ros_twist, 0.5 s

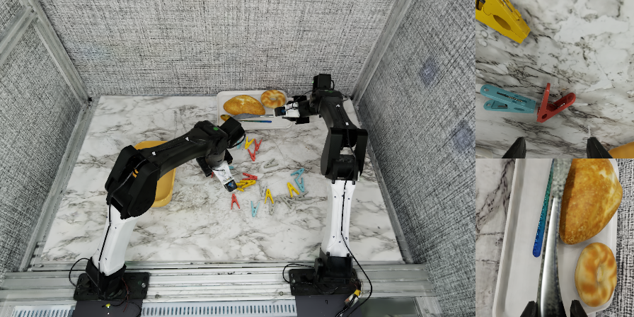R 595 -248 77, 45 55 -70, 79 13 60, 22. L 365 22 60, 26 8 -96, -53 85 -7, 49. Camera -158 -32 886, 56 -3 -83, -2 -100 2

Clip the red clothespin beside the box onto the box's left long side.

right_twist: {linear: {x: -0.001, y: 0.000, z: -0.002}, angular: {x: 0.00, y: 0.00, z: 0.00}}
right_gripper: {position: 0.000}
left_twist: {linear: {x: 0.000, y: 0.000, z: -0.001}, angular: {x: 0.00, y: 0.00, z: 0.01}}
left_gripper: {position: 0.050}
